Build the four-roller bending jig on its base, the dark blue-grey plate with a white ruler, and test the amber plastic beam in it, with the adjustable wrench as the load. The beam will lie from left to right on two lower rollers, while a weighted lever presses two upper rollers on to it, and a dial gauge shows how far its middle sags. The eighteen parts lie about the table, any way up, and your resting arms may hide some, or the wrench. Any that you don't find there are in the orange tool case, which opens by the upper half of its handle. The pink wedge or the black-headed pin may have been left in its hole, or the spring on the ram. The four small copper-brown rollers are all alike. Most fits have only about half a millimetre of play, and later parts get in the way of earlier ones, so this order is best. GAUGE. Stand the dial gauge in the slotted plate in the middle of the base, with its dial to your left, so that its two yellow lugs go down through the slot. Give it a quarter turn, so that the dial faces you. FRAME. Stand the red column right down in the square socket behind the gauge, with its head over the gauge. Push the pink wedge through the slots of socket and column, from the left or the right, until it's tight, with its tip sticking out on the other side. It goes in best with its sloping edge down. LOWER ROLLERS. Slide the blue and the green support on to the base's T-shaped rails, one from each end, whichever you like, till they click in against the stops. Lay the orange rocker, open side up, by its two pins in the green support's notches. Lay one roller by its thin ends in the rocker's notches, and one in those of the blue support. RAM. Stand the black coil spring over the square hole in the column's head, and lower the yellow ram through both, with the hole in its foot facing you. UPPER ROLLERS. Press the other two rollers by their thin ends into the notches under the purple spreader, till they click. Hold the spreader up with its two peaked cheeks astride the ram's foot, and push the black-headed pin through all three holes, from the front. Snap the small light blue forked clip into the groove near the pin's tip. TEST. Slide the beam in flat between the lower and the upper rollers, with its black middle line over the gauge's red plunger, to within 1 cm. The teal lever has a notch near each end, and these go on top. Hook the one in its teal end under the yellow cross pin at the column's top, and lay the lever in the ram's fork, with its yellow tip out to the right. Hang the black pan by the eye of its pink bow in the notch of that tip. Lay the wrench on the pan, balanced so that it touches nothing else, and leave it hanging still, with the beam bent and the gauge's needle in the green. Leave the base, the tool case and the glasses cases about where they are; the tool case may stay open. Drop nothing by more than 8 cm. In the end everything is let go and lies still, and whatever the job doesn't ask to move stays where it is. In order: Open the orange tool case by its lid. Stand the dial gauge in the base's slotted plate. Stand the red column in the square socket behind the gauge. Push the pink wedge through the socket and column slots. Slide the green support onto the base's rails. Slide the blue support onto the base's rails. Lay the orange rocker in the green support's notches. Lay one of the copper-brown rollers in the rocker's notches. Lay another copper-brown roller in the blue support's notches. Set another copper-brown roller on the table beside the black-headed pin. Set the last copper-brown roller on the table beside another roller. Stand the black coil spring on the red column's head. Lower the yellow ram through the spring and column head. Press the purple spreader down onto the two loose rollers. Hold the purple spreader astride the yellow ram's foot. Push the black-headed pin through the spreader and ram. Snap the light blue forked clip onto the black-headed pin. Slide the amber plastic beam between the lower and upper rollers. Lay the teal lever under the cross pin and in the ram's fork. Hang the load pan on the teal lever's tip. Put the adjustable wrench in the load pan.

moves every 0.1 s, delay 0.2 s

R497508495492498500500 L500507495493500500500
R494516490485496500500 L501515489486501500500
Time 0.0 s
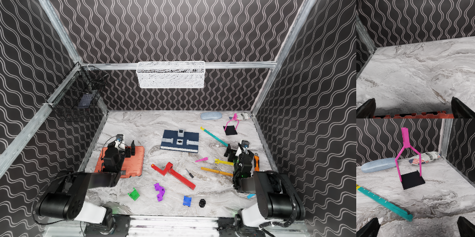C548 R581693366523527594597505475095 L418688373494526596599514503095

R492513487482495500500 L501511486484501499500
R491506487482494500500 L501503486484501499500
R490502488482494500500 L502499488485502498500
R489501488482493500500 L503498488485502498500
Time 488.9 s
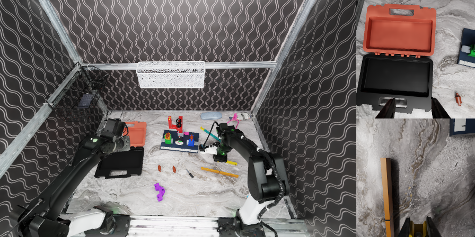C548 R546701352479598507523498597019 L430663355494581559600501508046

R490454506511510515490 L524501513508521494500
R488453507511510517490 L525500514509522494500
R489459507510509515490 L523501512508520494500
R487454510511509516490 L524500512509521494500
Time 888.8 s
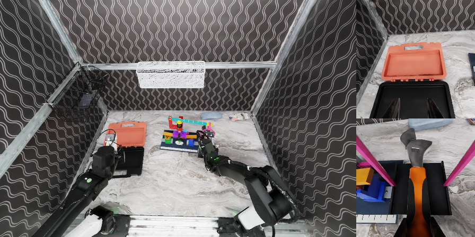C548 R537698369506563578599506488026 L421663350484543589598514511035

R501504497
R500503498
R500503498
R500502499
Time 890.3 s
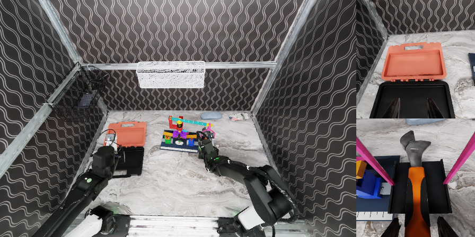C548 R538700368507565576599504487047 L421663350484543589598514511035

R498496499
R498494497500500500500
R499490493
R501484490
R505473487502502500500
R509465485504503500500
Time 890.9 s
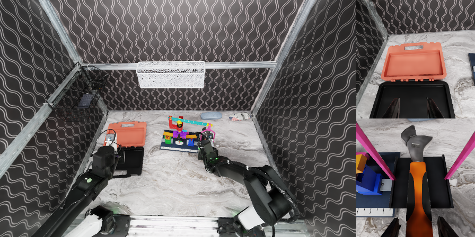C548 R537700366507567574599503488047 L421663350484543589598514511035

R521459482508507500500
R532456480510510501500
R543455476513513501500
R550456474514515501500
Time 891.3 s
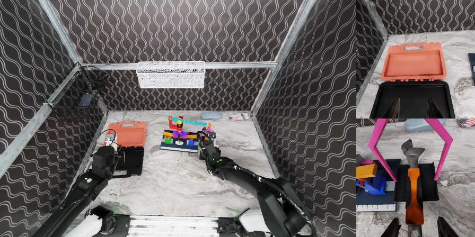C548 R540687362509561579599505484047 L421663350484543589598514511035

R552459475513516500500
R551461476513515500500
R542468480511513500500
R536475482509511500500
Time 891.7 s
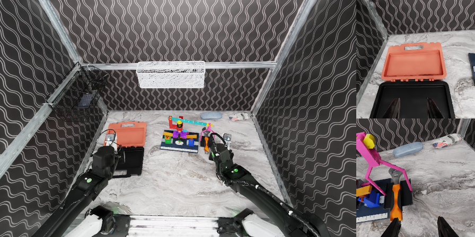C548 R554671354519547586595512472047 L421663350484543589598514511035

R525485488505508500500
R518492491503505500500
R511498495501503499500
R507501496
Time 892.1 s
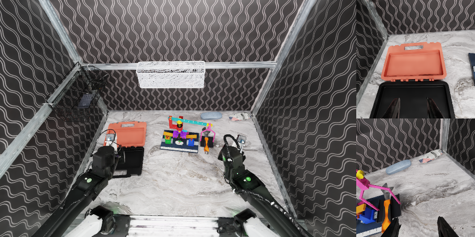C548 R562663350526539588592517465047 L421663350484543589598514511035

R505501497
R505502497
R504501498
R504501498
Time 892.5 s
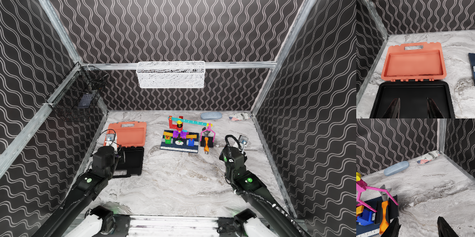C548 R563663349527539588592516464047 L421663350484543589598514511035

R504500498
R503499499
hold
hold
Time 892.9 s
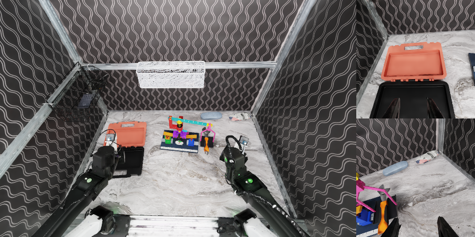C548 R564663349528538588592516464047 L421663350484543589598514511035

hold
hold
hold
hold
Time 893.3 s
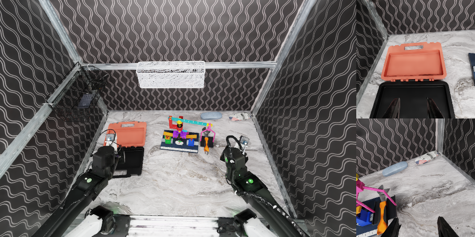C548 R564663349528538588592516464047 L421663350484543589598514511035

hold
hold
hold
hold
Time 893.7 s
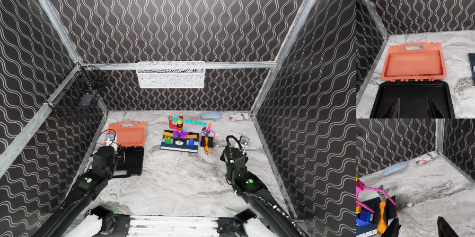C548 R564663349528538588592516464047 L421663350484543589598514511035

hold
hold
hold
hold
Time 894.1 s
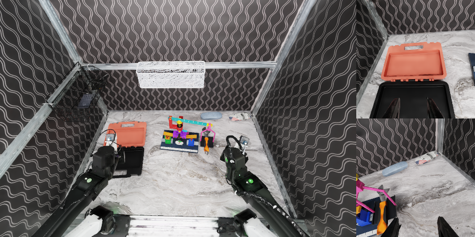C548 R564663349528538588592516464047 L421663350484543589598514511035

done
